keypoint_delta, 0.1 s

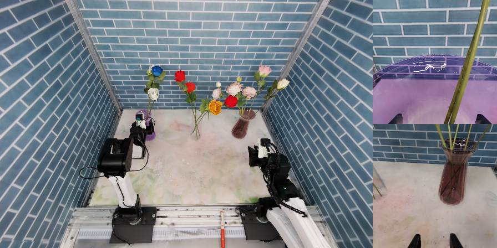R 348 667 412, -11 30 95, 99 -1 12, 28. L -248 713 635, -3 8 100, 100 0 3, 70. Camera 876, 1 76 65, 100 -1 0

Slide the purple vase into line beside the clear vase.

R500500500495500499504500500 L500502499522501500478500499
